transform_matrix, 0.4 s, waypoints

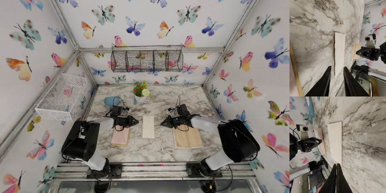R 276 -74 67, 9 79 -61, -7 -61 -79, 0. L 294 125 58, 18 -79 -58, -2 -60 80, 27. Camera -52 60 796, 63 0 -77, -1 -100 0
right matrix: 0.993 -0.071 0.094 0.276 -0.118 -0.606 0.787 -0.074 0.001 -0.792 -0.610 0.067; gripper: 0.000
left matrix: 0.983 -0.023 0.180 0.294 0.131 -0.598 -0.791 0.125 0.126 0.801 -0.585 0.058; gripper: 0.027

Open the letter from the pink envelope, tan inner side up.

right matrix: 0.997 -0.051 0.066 0.276 -0.083 -0.583 0.808 -0.058 -0.003 -0.811 -0.586 0.051
left matrix: 0.985 -0.027 0.172 0.291 0.121 -0.600 -0.791 0.125 0.125 0.800 -0.587 0.057; gripper: 0.026
